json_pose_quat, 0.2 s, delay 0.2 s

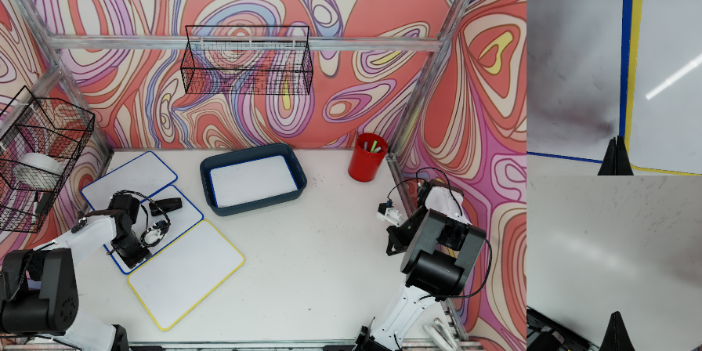R 263 -420 71, -10 29 -95, 29 -90 -31, 0. L 261 318 32, 8 7 -99, -71 -69 -11, 0. Camera -140 -53 883, 65 0 -76, 0 -100 0
{"right": {"position": [0.263, -0.420, 0.071], "rotation": [0.154, -0.976, -0.154, 0.028], "gripper": 0.000}, "left": {"position": [0.261, 0.318, 0.032], "rotation": [0.049, -0.919, 0.390, -0.024], "gripper": 0.000}}

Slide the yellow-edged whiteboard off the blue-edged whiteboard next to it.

{"left": {"position": [0.260, 0.319, 0.028], "rotation": [0.047, -0.919, 0.392, -0.020]}}
